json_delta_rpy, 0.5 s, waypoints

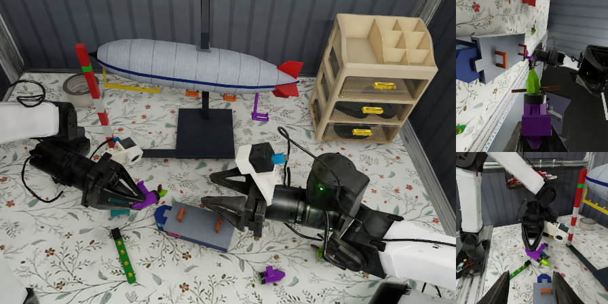R 177 -10 228, 27 96 -8, 96 -28 -5, 42. L 211 130 140, -34 -88 -32, 1 -35 94, 21. Camera -122 2 696, 63 -6 -78, -4 -100 5

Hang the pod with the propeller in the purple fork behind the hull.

{"right": {"position": {"x": -1.8, "y": -16.7, "z": -35.2}, "rotation": {"roll": -19.0, "pitch": -15.8, "yaw": 10.6}}, "left": {"position": {"x": -8.5, "y": -43.6, "z": -3.7}, "rotation": {"roll": -0.3, "pitch": -21.9, "yaw": -13.0}, "grip": 0.12}}
